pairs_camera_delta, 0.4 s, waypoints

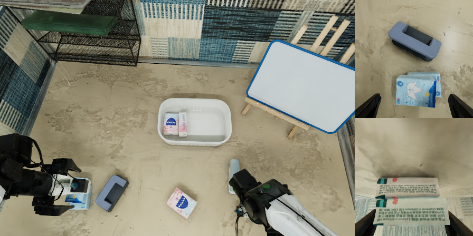R 314 271 655, 67 30 68, 2 -92 38, 91. L -295 199 643, 38 36 85, -6 93 -36, 91. Camera 762, -1 -42 -91

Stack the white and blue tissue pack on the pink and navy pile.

R: position x=-11 y=-26 z=-30 rotation rx=+0.2 ry=-4.1 rz=+2.0 grip=+1 | L: grip=+1
